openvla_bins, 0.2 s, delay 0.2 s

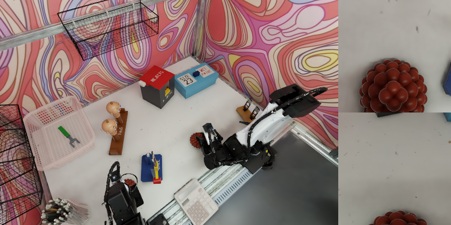R 150 115 837, -51 -36 78, 83 -46 32, 26. L -168 306 667, -29 -1 96, 88 -39 26, 53. Camera 805, -1 -58 -81

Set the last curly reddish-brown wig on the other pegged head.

129 127 128 129 129 127 0 128 128 128 128 128 128 144
